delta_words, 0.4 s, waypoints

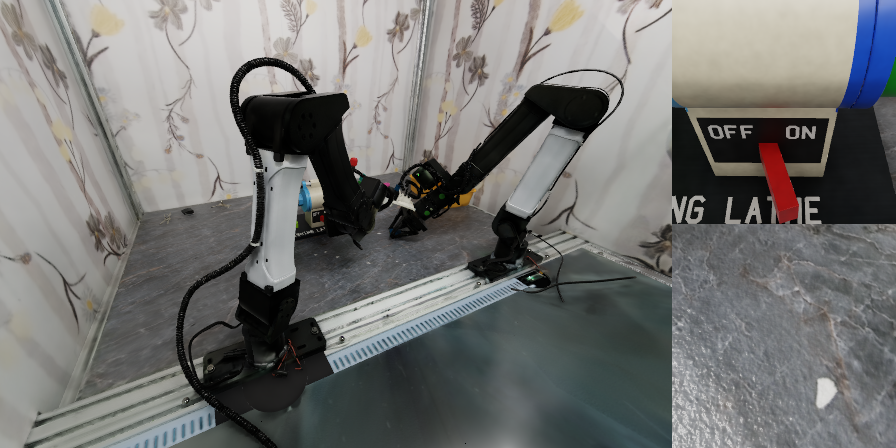R 174 410 703, -70 71 8, 11 0 99, 37. L -10 369 690, -38 43 82, 91 1 42, 35. Camera 430, 0 48 88, 100 0 0

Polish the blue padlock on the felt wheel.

R left 2 down 5 near 12 tipnear 2 ccw 2 tipleft 1 close 37 L away 1 tipaway 0 open 1
